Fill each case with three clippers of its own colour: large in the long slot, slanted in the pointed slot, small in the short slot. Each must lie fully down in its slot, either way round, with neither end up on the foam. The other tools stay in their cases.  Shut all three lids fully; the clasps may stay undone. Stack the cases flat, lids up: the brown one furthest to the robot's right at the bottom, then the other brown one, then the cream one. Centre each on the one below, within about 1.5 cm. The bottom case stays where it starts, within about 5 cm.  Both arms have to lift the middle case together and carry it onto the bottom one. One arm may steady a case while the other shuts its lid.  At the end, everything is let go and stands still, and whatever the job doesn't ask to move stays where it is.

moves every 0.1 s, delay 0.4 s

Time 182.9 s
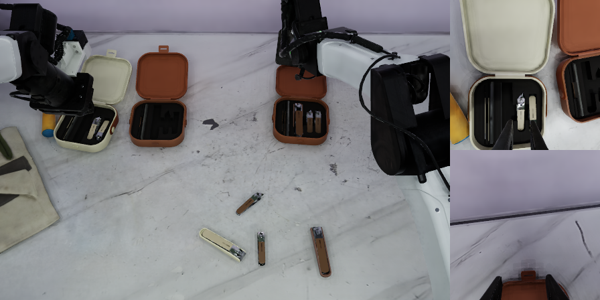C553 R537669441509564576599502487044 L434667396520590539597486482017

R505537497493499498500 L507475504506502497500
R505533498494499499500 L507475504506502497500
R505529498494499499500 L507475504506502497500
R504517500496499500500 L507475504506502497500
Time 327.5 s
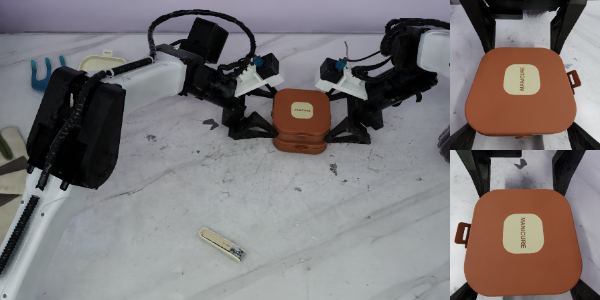C553 R545673395431572508509498600093 L524672397586550494493500400094

R511470492497500496500 L475504505497499502500
R511455488498499497500 L474495504499499501500
R510448488500498503500 L479484503499498503500
R509445488503497508500 L486472501500498504500
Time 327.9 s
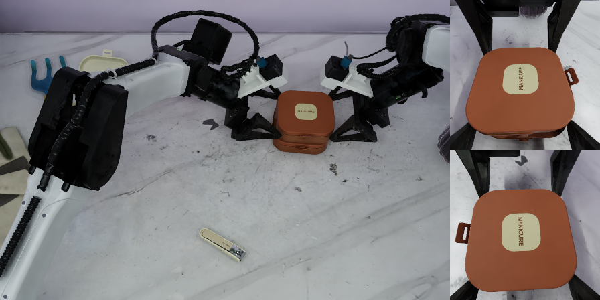C553 R548671395432573507509499600093 L525672396586550493492500400094

R509461489502497508500 L484459485503501506495
R508478489499498506500 L479448473507504508495
R506489490498499503500 L472462453511510513486
R504492492 L467484439513514518489
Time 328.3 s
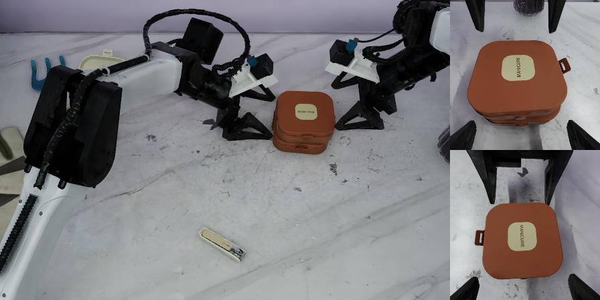C553 R548661395431573506507499600093 L520672395586550490491495401094

R504493494 L464510429513517522484
R505493494 L461525426513518524489
R505494494 L459526428515519525483
R505494495 L458520432517520524489
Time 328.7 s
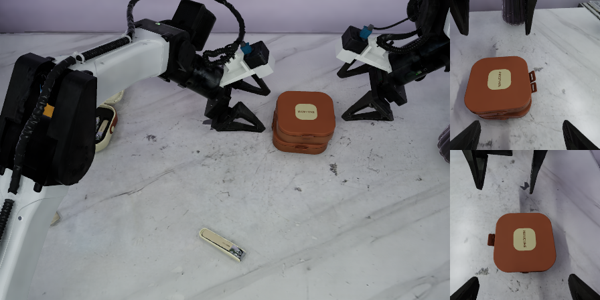C553 R550655393428569506506498600093 L516658385583554486484499401082

R505494495 L460516437517519523485
R505494495 L460518439517519522491
R505494495 L466527458513513519493
R505494495 L472535476510508515500
